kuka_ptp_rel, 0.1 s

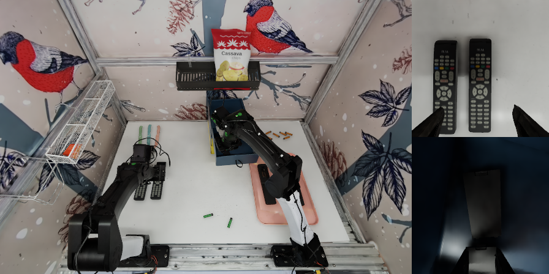R joints 37 132 141 -87 5 17, 396 -31 172, 20 6 -98, 31 -95 0, 31. L joints -2 75 49 -37 0 -1, 309 297 109, 45 0 -89, 0 -100 0, 80. Camera -116 53 880, 64 1 -77, 0 -100 -1

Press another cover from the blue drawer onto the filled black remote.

R: PTP_REL {A1 -0.01, A2 -1.16, A3 -0.39, A4 0.57, A5 0.03, A6 0.06}
R: GRIP(20.0)
L: GRIP(79.6)
